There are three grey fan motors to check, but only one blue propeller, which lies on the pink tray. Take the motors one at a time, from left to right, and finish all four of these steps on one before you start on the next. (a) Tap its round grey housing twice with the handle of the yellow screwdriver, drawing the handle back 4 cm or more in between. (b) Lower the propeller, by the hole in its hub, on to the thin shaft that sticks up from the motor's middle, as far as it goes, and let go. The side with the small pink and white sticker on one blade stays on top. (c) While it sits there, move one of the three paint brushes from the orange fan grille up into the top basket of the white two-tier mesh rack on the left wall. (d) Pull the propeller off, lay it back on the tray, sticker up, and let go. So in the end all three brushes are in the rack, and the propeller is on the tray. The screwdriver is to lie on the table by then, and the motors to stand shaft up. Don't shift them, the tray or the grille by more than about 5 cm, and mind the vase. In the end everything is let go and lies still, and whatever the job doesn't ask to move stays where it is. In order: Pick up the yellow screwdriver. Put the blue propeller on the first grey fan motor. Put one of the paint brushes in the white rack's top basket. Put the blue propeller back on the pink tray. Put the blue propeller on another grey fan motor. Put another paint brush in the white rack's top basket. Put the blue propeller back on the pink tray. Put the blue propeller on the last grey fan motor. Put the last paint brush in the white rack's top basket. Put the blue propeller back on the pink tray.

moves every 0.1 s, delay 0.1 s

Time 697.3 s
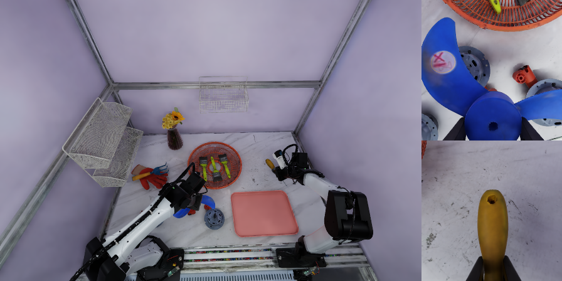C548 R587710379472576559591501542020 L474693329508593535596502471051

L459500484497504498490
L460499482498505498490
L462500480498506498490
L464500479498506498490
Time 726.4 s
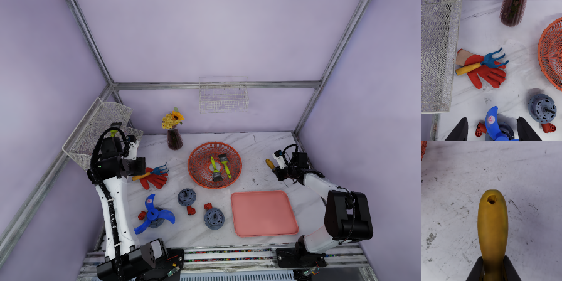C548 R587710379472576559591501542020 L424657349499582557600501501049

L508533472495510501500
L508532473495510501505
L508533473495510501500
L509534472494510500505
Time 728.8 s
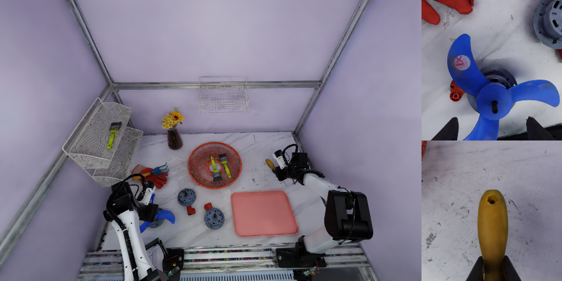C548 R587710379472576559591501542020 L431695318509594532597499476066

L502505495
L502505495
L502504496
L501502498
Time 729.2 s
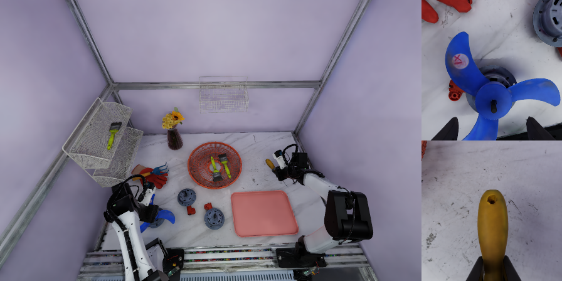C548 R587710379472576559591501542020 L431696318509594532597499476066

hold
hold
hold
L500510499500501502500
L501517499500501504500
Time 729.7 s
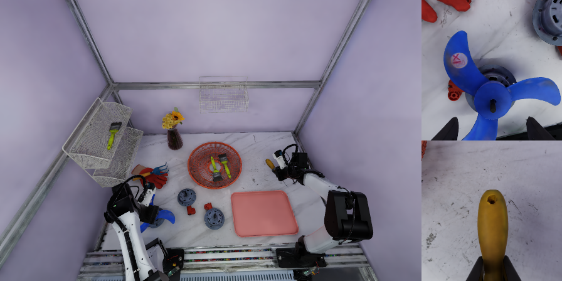C548 R587710379472576559591501542020 L431697317509595531597499475066

L500517500500501504500
L498513503501500504500
L497510506502499503500
L498510505502499503500
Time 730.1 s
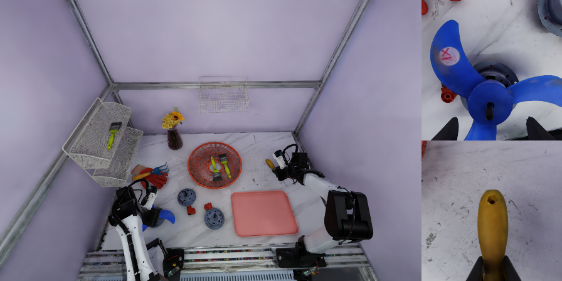C548 R587710379472576559591501542020 L432703316506595530597502474066

L498509505
L498505505
L498505505
L499505504
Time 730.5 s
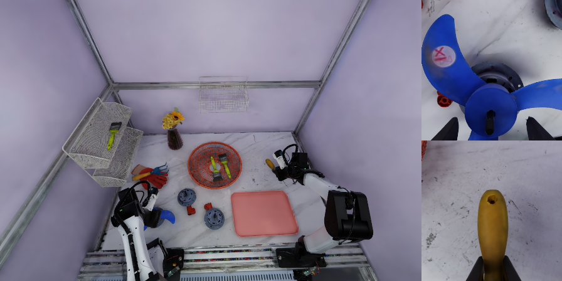C548 R587710379472576559591501542020 L431706316505595530597503474066

L499507504
L499506503
L499503504
L499500504
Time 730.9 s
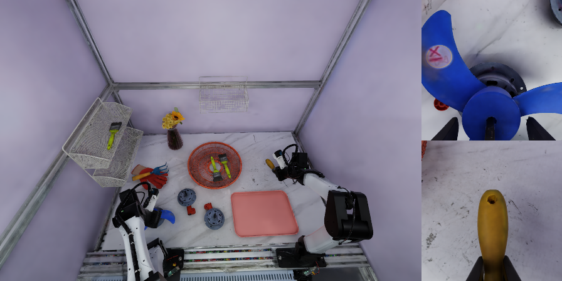C548 R587710379472576559591501542020 L431708316505595530597503474066

L499499504
L500499503
L500499502
hold
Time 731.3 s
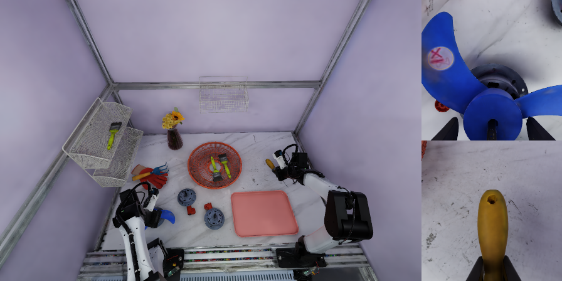C548 R587710379472576559591501542020 L431708317505595531597503474066

hold
hold
hold
hold
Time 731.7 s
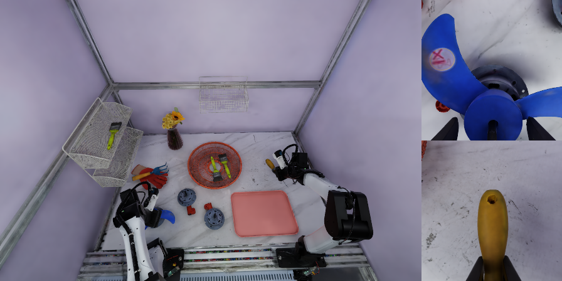C548 R587710379472576559591501542020 L431708317504595531597504475066

L500500500500500500460
L500500500500500500460
L500500500500500500460
L500500500500500500460
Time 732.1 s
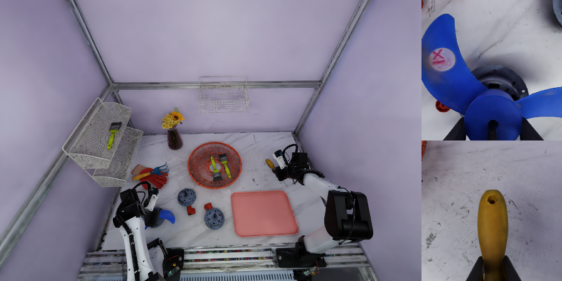C548 R587710379472576559591501542020 L431708317504595531597504475050

L500500500500500500460
L500496500
L500492500
L500481500
L500470500
L500461501
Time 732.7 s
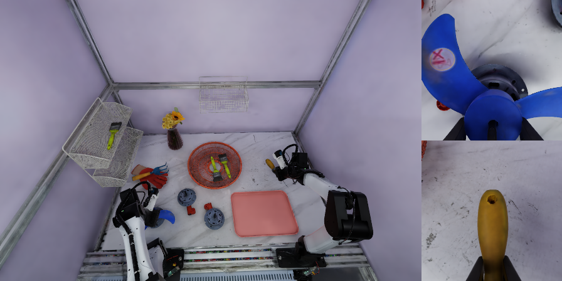C548 R587710379472576559591501542020 L431706317504595531597504475050

L501461500
L507462501
L513466502499501499490
L527478502497502498490
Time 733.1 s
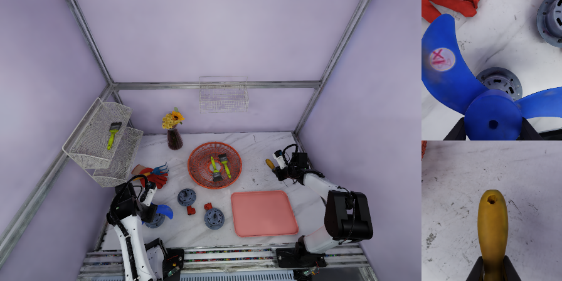C548 R587710379472576559591501542020 L432692319503594535596507473050

L535489503497500498490
L540496505496499498490
L538497508498495499490
L536496511499493500490
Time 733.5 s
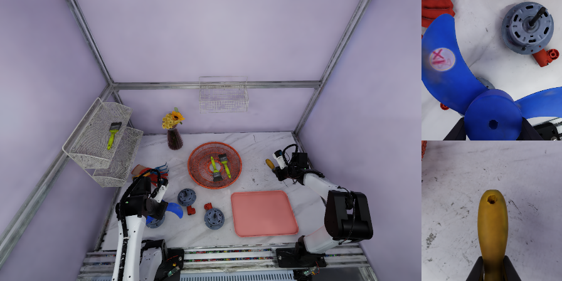C548 R587710379472576559591501542020 L446691320508595531593504463050

L535495515501492500490
L535493518502492500490
L536492520504492499490
L538491520504492499490
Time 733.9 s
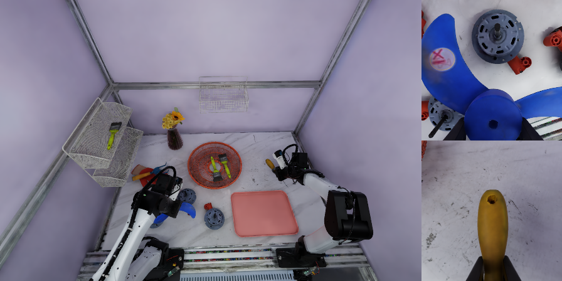C548 R587710379472576559591501542020 L460692322509596527592502461050

L539492519505493499490
L541492517505494499490
L541492515505495498490
L542492514505496498490
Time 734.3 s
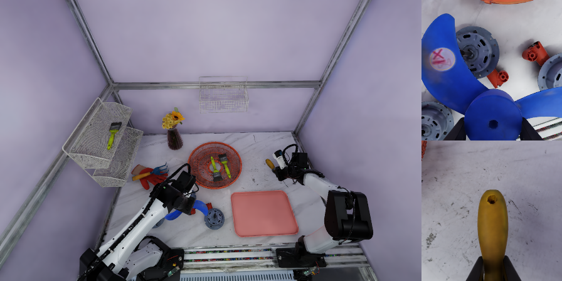C548 R587710379472576559591501542020 L472693324508596526592502461050

L543493513504496498490
L544494510504497498490
L544495509504498498490
L544495507504498498490
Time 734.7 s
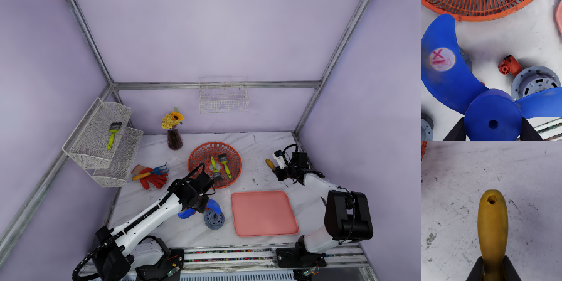C548 R587710379472576559591501542020 L488693326510596526591502459050

L544496506504498498490
L545496504504499498490
L545497503503499498490
L545497502503499499490
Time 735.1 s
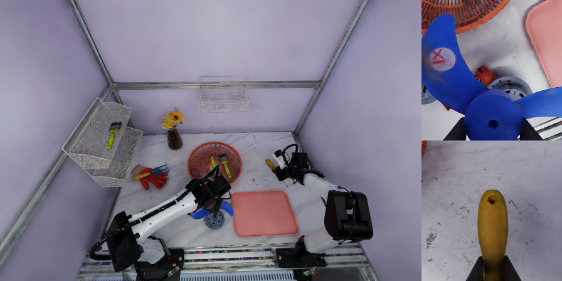C548 R587710379472576559591501542020 L502694324511596526590501456050

L545498502503500499490
L545499501503500499490
L544499501503500499490
L544500501503500499490
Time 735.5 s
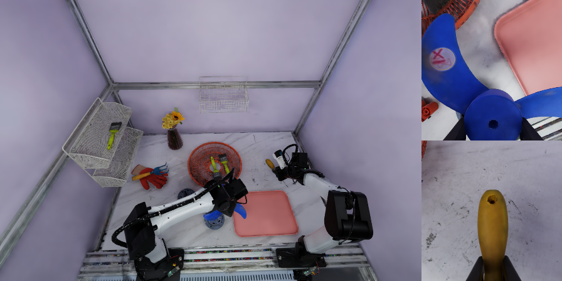C548 R587710379472576559591501542020 L515695323513596525589500454050

L545502501503500499490
L543507501503500499490
L543511501503501499490
L540516501503501500490
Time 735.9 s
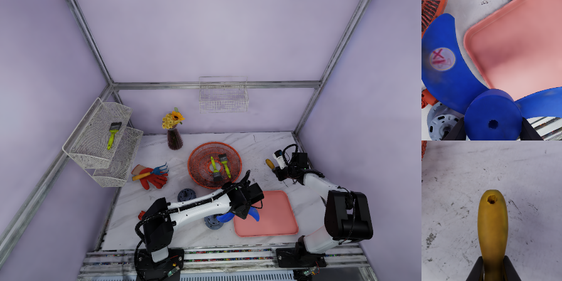C548 R587710379472576559591501542020 L530698321515596525587500451050

L540519501503501500490
L540521501504501499490
L540522501504501499490
L541522501504501499490
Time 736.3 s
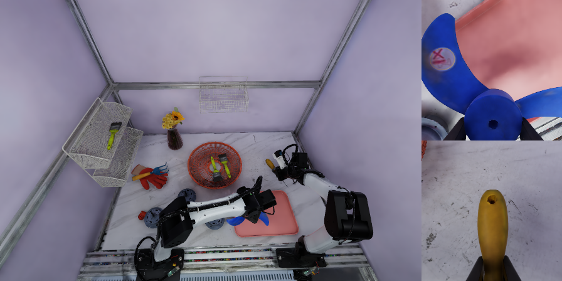C548 R587710379472576559591501542020 L541704319515596524586500448050

L541520502503501498490
L530513504503500498490
L524514505503500499490
L520514504
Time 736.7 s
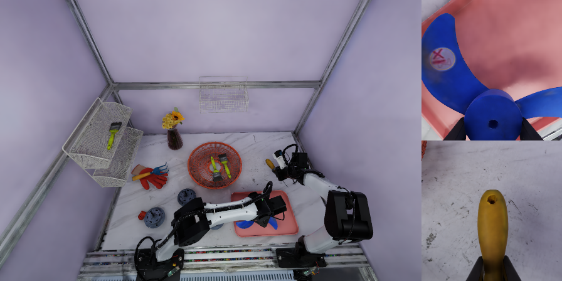C548 R587710379472576559591501542020 L552711318517596525584499446050

L521516504
L517515503
L511514504
L507512506
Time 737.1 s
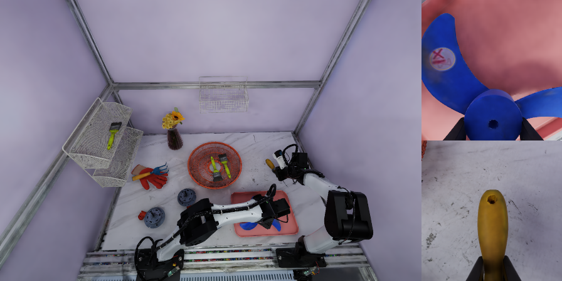C548 R587710379472576559591501542020 L556715317517595524584499446050

L506511507503500500490
L504514507503500500490
L501517506503500502490
L499517505502500503490
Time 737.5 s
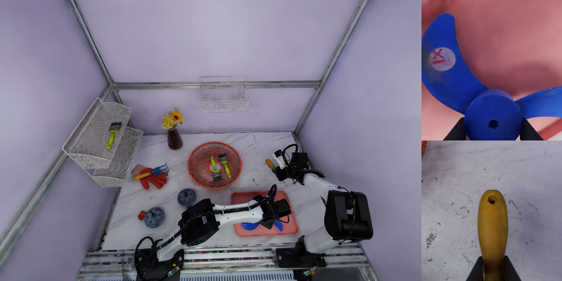C548 R587710379472576559591501542020 L558717318520595525584497446050

L498517505502500503490
L498517505502500503490
L498516505502500503490
L498513505502500503490
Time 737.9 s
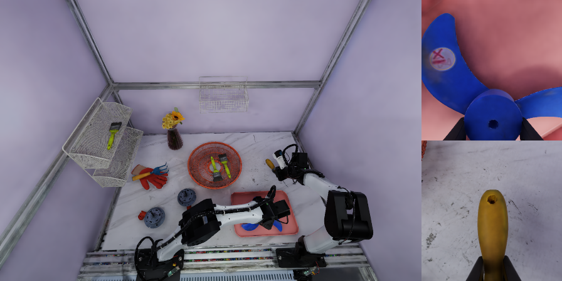C548 R587710379472576559591501542020 L558719318520595525584497446050

L498511505502500503490
L497511505502500504490
L497511505502500504490
L496511505502500504490
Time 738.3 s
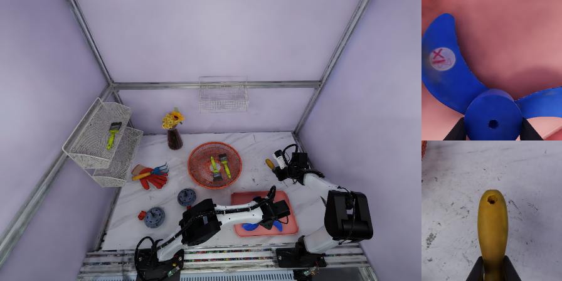C548 R587710379472576559591501542020 L558719318520595525584497446050

L497509504502500503490
L498504504
L499500503
L499500502
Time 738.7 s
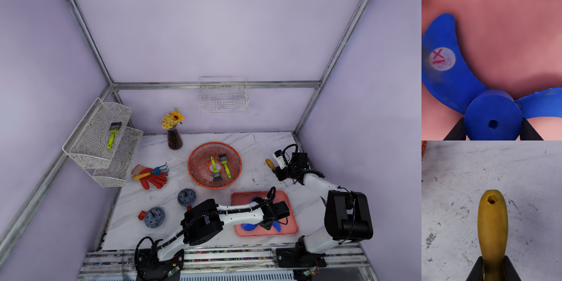C548 R587710379472576559591501542020 L558722318517595526584500446050

hold
hold
hold
L500500499500500500515
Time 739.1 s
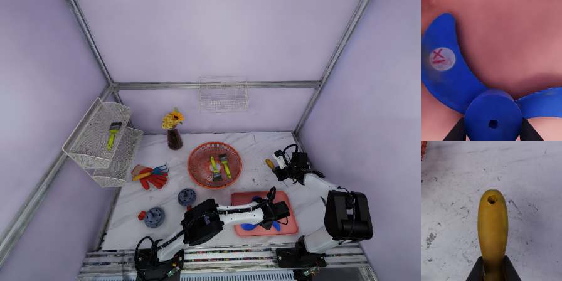C548 R587710379472576559591501542020 L558722319517595527584500446050

L500500500500500500515
L500500500500500500513
hold
hold
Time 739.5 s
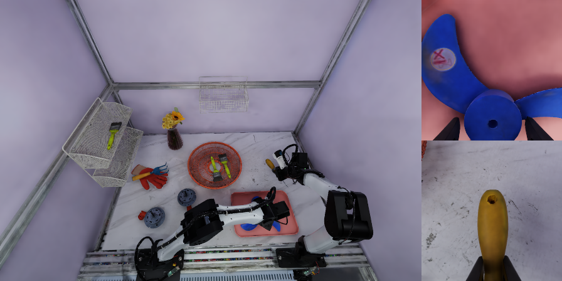C548 R587710379472576559591501542020 L558722319517595527584500446063

hold
L499493499
L499486499
L493472500
L488459501
L491458501
R494499499499499500490 L482456502501499496500
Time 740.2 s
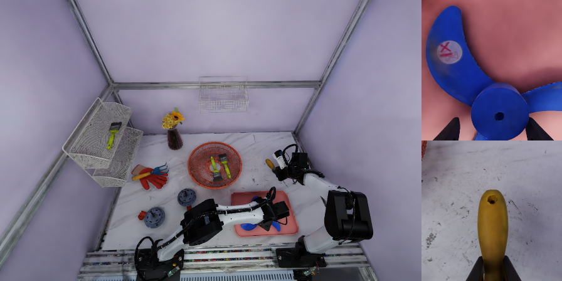C548 R587710379472576559591501542020 L555720318514596526584503446063

R488498498499498500490 L473458505501499495500
R476496495498495499490 L460463506501498496500
R464493492498493499490 L456467507501498497500
R458490491498492498490 L459470507501499496500
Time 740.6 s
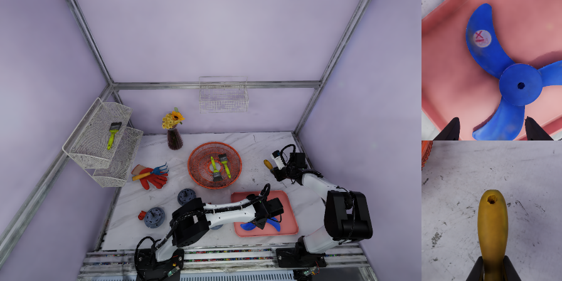C548 R583710378470577557589501545020 L546712318514595527584503446063

R458486491499493498490 L461471506501499495500
R460484492500494498490 L461472505501500495500
R461484493500495499490 L461473505501500495500
R461485493499495499490 L462473505501500495500
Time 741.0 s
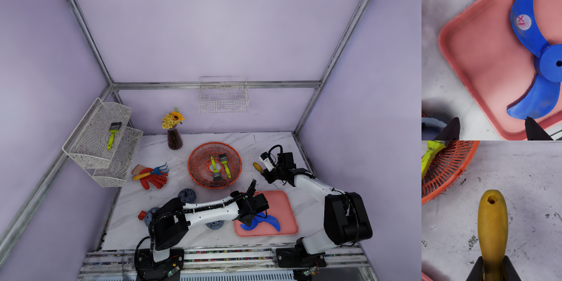C548 R568709374465578551583501555020 L531707319513595528585503448063

R461486493499494499490 L462475504500500495500
R461486493499494499490 L461476503500500496500
R461488492499494499490 L459477501499500496500
R461489492498494499490 L457478500499501497500
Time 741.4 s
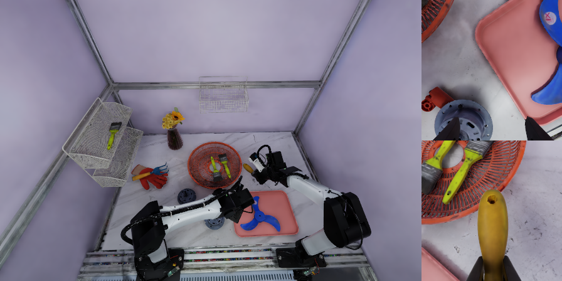C548 R553704370460579547576500565020 L517701322515594530586503449063

R460491492498494498490 L456479499499501498500
R460493493498494498490 L456481498
R460497492497494498490 L456483497498502498500
R461498491497495498490 L455486497497502498500
